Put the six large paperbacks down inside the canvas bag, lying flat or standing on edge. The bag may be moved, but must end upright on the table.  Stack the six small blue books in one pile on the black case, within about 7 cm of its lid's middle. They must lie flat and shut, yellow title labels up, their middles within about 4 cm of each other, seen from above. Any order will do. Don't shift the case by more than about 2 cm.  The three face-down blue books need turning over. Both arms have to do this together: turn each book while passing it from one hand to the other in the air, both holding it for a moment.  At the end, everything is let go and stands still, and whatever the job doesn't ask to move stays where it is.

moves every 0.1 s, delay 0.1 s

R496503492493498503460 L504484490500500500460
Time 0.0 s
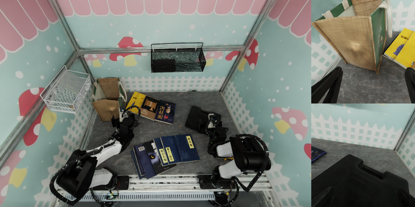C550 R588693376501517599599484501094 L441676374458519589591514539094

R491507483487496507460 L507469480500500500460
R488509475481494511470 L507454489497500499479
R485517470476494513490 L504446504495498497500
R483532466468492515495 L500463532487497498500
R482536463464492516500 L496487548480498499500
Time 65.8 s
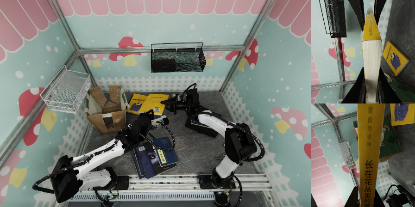C550 R507657378405519525512595472019 L493655363527525593512595471013

R500509499496500499500 L498497500
R501510499496501498500 L495496501501497499490
R501510500496501498500 L495496501501497499490
R518507495496501498500 L489497503501497499490
R535504490496501498500 L482498505501497499490
R534513499499502496500 L473478505499494497490
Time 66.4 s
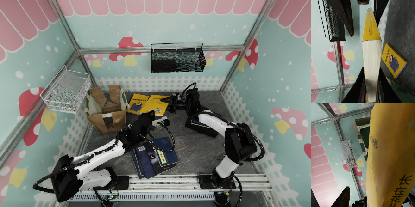C550 R508656378405518524511595472044 L494656362530527591510594469013

R524518507503503494500 L467454505497491495490
R496533521506503491500 L466431503495489492490
R477548532506504489500 L466418501495488490490
R466559545506506487500 L460425498493487490490
R463557550509508487500 L454441495489486493490
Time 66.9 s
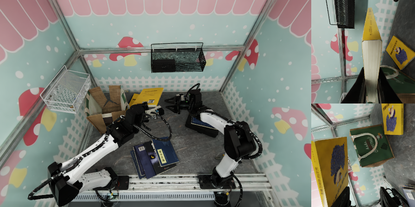C550 R512666385407525529517595473044 L484637366521528594520593468013

R465548552512509487500 L446464493484485495490
R466542554514510487500 L442480491482484495490
R467542555514510487500 L437499488481485495490
R467546554513510487500 L436508485481485495490
R468551552512510486500 L436510482481486494490
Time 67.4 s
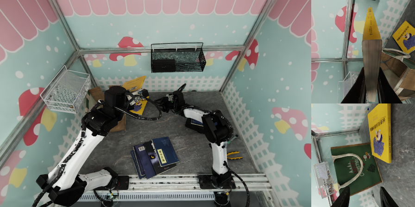C550 R496686404414535538529594480044 L461618365504537593536586464013

R468554550511510486500 L438505480483487492490
R473553539508508488500 L440500479486488491490
R479552527505507490500 L442501481487489491490
R485552516502505492500 L445504482486490491490
R486550511501504494500 L447505483485491491490
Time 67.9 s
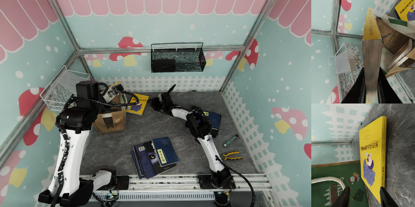C550 R483704419421539548538592487044 L432618360486552584553576462013

R491535507501503496500 L471505487489497493490
R496521504502502497500 L494506491493502495490
R499508503502501498500 L511506493495506496490
R499501504503501499500 L512502495497506497490
R499502503503501499500 L508499496499504498490
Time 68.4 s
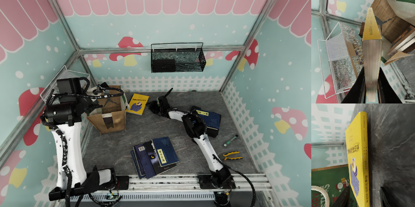C550 R480714420423542548540590486044 L419620357482562577562568460013

R500503503503501498500 L506498497500503499490
R500505502 L504497497
R500506501 L503497498
R499505500 L501497498
R499505499
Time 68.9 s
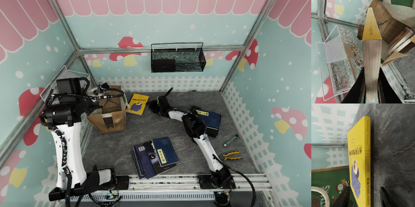C550 R481714421424541550541590488044 L421620357485562577562567458013

R499503498
hold
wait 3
R498508500 L497512507494500499490
R495516501 L496524514488499498490
R490515502 L495535521483500498490
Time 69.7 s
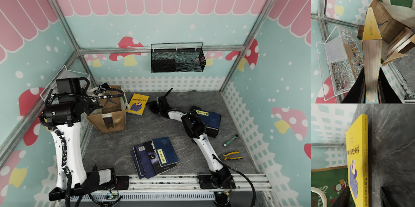C550 R480715421424541551542590488044 L421620357486563576561566457013

R486512503 L494542523480500497490
R484512501497499499500 L494542520479500498490
R484511500495499499500 L494539516480501499490
R485512500494498499500 L497538513481509506490
R486512500493498499500 L499540510481516512490
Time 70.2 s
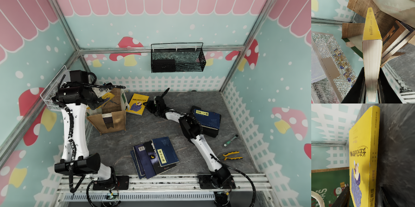C550 R473716423422538551540592493044 L420634368489580559562552441013

R485512501493498499500 L502541508481523517490
R485512500492497499500 L502543507481527520490
R489512497492498499500 L502548507480529521490
R494513493493498499500 L500551510480529521490
R498513489493498499460 L493554513481521512490
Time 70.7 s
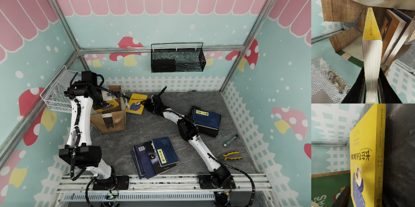C550 R468716427422537550539592493044 L421648372489588546532547418013

R500513488493498499460 L488558516481514504490
R500509489494498500477 L486558515481507498490
R500509490495498499482 L485558511481503495490
R500508490494498498482 L491549505484502495490
R500508490494498497482 L497539501486501496490
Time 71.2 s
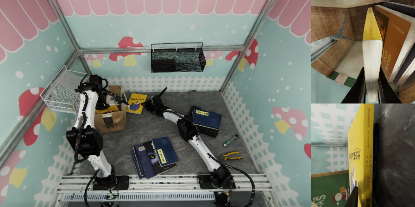C550 R469717426421537550538592492019 L417668381491595529517530406013

R502497489494498497490 L501528496490501497490
R504487488494498497490 L502525492492501497490
R506473487494498497490 L502520489493500498490
R507461487495498497490 L502517487492500498490
R508449487496498498490 L502512485492500498515
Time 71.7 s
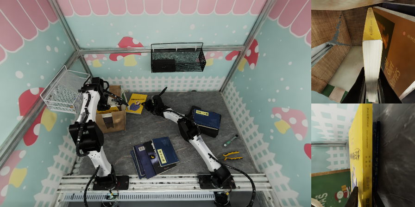C550 R469715425422539549539591490018 L416676384493596526516527405013

R510440488497498499483 L502510485492500498515
R517438481497499501485 L502510485492500498513
R523437475496500503487 L502511483492499498500
R530438465496500507488 L503499481494499498500
R531432462497500511488 L503488480497499499500
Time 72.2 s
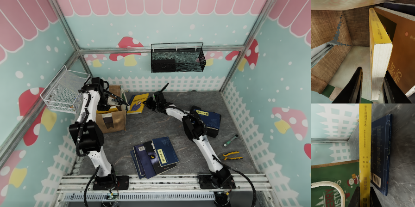C550 R474702417423545545543589485013 L416676384493596526516526405027

R533426462499501515488 L504467476509500501500
R532418465502501517490 L505449472520500503500
R530412467505501519490 L508437468529500504500
R529405468507501521490 L510433472534500505500
R528402467508501522490 L528448474531502502529
